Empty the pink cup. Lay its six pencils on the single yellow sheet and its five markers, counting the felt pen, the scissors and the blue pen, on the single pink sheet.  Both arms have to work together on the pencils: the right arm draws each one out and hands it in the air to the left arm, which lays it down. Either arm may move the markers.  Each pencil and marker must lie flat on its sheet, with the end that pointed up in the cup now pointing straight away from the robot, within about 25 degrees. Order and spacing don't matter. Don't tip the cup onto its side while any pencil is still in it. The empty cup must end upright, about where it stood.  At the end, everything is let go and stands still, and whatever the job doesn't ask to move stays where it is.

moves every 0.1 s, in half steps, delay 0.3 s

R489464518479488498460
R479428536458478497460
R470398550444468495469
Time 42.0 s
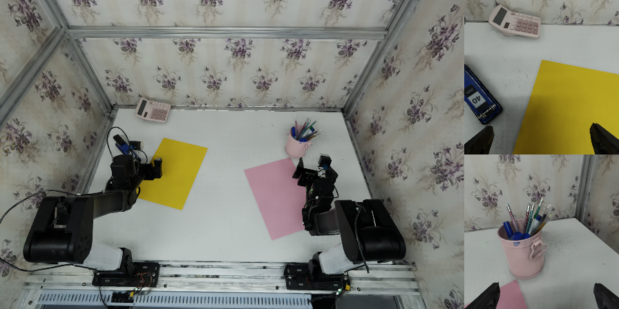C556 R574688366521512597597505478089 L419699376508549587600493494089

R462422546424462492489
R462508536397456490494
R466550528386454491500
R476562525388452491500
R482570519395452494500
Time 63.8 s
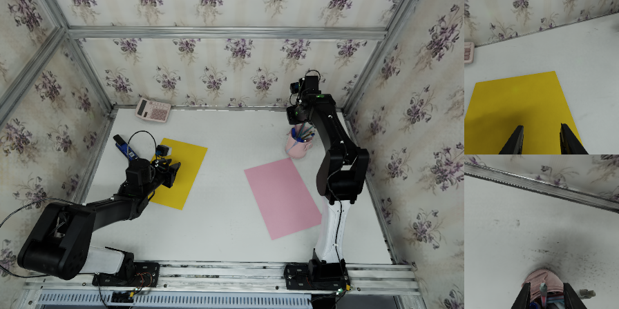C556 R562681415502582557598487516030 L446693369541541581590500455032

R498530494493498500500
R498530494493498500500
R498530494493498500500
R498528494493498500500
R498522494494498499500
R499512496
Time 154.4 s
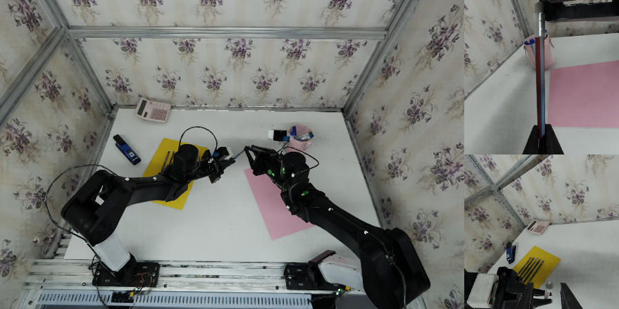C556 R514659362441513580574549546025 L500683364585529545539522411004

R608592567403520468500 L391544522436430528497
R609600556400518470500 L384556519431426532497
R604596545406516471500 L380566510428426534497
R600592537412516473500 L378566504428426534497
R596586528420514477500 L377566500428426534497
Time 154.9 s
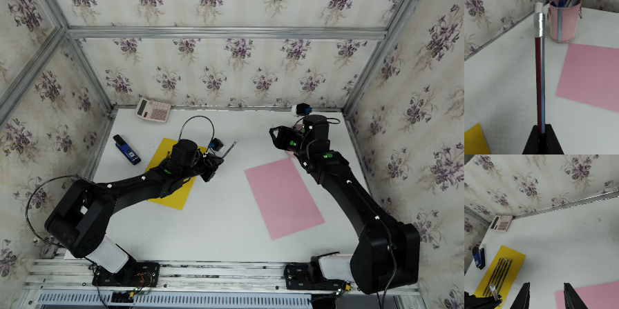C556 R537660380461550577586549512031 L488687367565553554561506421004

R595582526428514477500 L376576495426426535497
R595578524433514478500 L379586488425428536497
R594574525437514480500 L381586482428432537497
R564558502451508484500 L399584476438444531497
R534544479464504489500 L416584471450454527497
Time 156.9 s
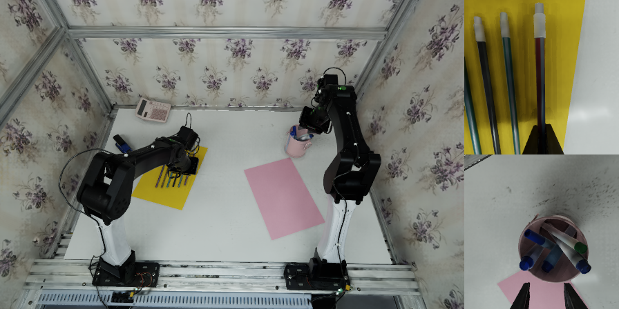C556 R567679396487594530593523470031 L456714370507597524598497483004

hold
L501496502
L501496502
L503496500
L503496500
L503496500
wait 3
R499502506506480498486 L501496502500500500514
R501504512514460495486 L501496502500500500513
R500504517520442493492 L501494502500500500510
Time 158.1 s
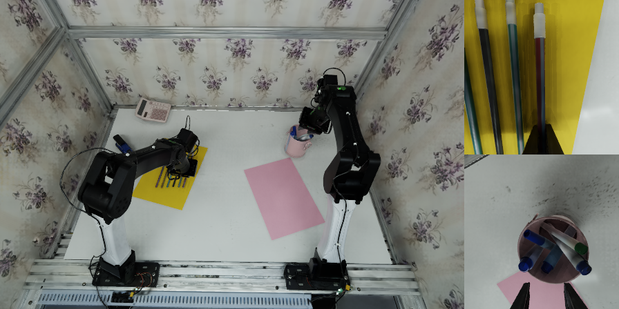C556 R567680396487594530593523470031 L454716370504597523599499484004

R502504519522434493500 L501494502
R501498522525432494500 L501478502
R502498523525434494500 L501460502
R500504523527428492500 L501434502
R498508527526422491500 L502410503
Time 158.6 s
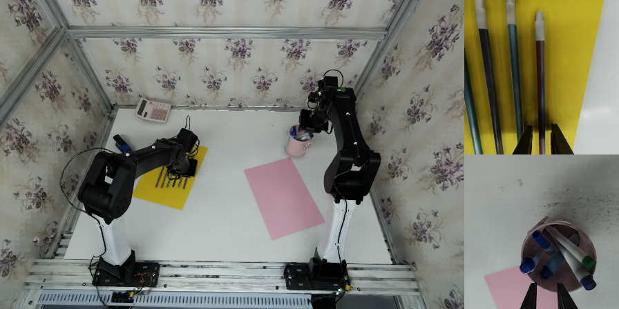C556 R566681398482593532598520497018 L454716369504597523599499484015

R497510522519442496500 L486374491506496498500
R498508517513462498500 L468350474508494497500
R496500505507480502500 L435364446509488498500
R496494505505490504500 L412388429510484500500
R498494504504496505500 L392422409511482502500
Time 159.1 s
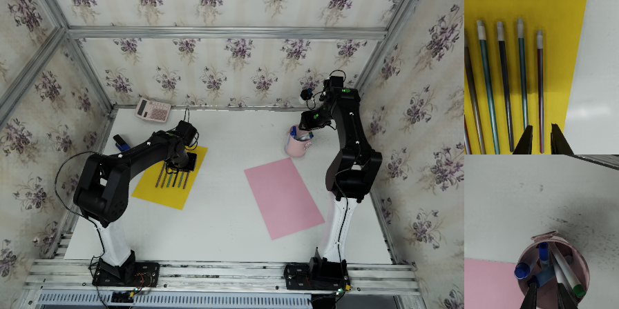C556 R567682402473590535592513537018 L454704370505597524599499485015

R499494506 L381448394508482504500
R501496504 L416472425505488504500
R502498503 L457484462
L490500490
L499512496494504505500
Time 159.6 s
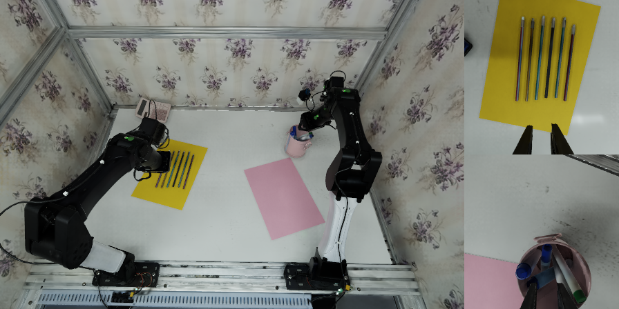C556 R567682402471589535589513543018 L436683357504594535600497497015

L499512496494504505500
L499512496495504504500
L499508496495504504500
L499504496
L500504497
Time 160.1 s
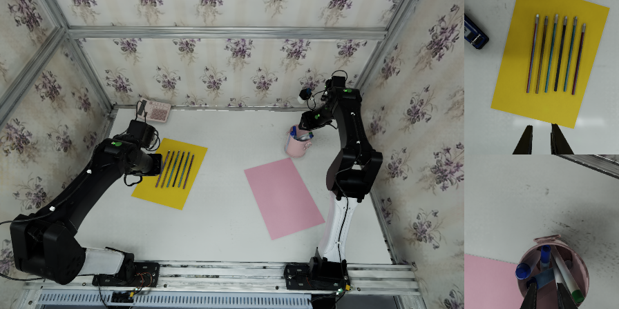C556 R567682402470588536589514543018 L432682354503593537600498499015

hold
hold
hold
hold
hold
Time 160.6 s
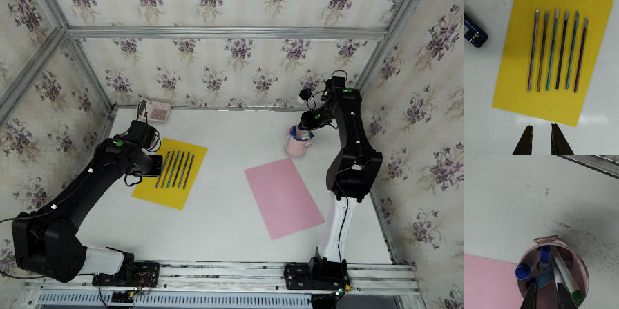C556 R567682403470588536589513543018 L432683354502594535600499498015

R493520508500500500500
R488538517504502502500
R485554524
R482556529
R478534534507500500500
R477528530507500500500
R483520520
R490514513
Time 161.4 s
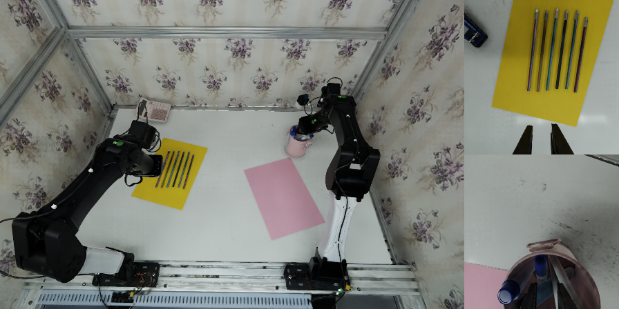C556 R566691405469588535590514542018 L432683354502594535600499498015

R494506509
R495504504
R494504502
R494504499
R494502499
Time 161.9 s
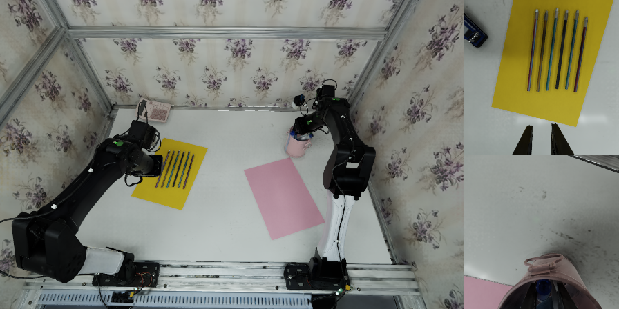C556 R564694408469587538590514542018 L432683354502594535600499498015

R494502499
hold
hold
hold
hold
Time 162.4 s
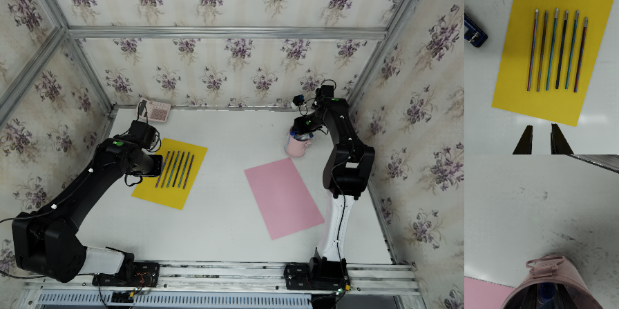C556 R563694408469587538590514542018 L432683354502594535600499498015

hold
hold
hold
R502500499500500500482
R502500499500500500482
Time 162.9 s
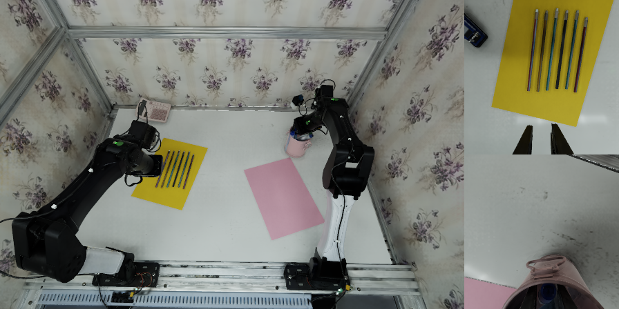C556 R563694408470587538590513542018 L432683354502594535600499498015

R502500499500500500490
R502500499500498500490
R502500499500498500490
hold
R502484499500500500507
R503470498
R505456496
R505446496
